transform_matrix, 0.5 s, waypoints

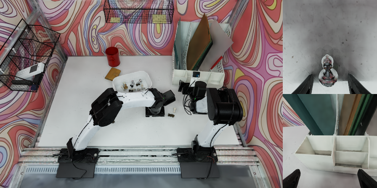R 413 -306 96, 94 6 -32, 2 -99 -11, 90. L 236 -98 14, 18 -2 -98, 1 -100 2, 58. Camera -196 -28 879, 56 1 -83, 0 -100 -1
right matrix: 0.327 0.024 0.945 0.413 -0.098 -0.993 0.059 -0.306 0.940 -0.112 -0.323 0.096; gripper: 0.090
left matrix: 0.983 0.012 0.183 0.236 0.015 -1.000 -0.016 -0.098 0.183 0.018 -0.983 0.014; gripper: 0.058

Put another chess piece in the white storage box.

right matrix: 0.327 0.025 0.945 0.413 -0.098 -0.993 0.060 -0.306 0.940 -0.112 -0.322 0.096
left matrix: 0.972 0.021 0.235 0.246 0.019 -1.000 0.013 -0.094 0.235 -0.009 -0.972 0.016; gripper: 0.059
